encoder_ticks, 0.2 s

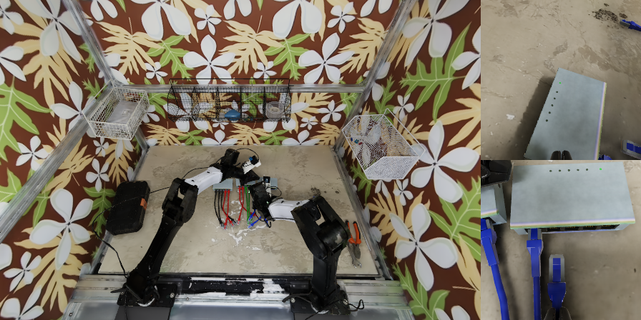R joints 32 109 55 -1 25 30, 396 -129 28, 65 -7 -75, -10 -99 0, 6. L joints -28 151 121 -13 44 23, 501 -97 54, 11 -86 -50, -97 -21 15, 0. Camera -97 -48 886, 65 4 -76, 4 -100 -2
2414,3287,2671,2042,2336,2394,6,1730,3765,3430,1905,2554,2314,0

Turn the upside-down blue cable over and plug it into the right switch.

2395,3305,2696,2016,2318,2390,0,1729,3773,3431,1911,2555,2324,0
